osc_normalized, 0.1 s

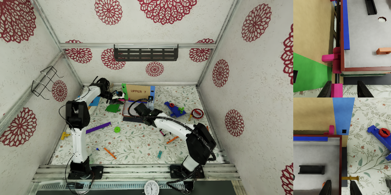R 343 -89 164, 74 -10 -67, -14 -99 0, 23. L 459 121 130, 4 -78 -62, -96 15 -25, 34. Camera -130 -64 879, 64 0 -77, -1 -100 0

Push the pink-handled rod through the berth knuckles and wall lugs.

[0.000, 0.000, 0.000, 0.000, 0.000, 0.000, 0.49, -0.003, -0.001, 0.001, 0.000, 0.000, 0.000, 0.27]
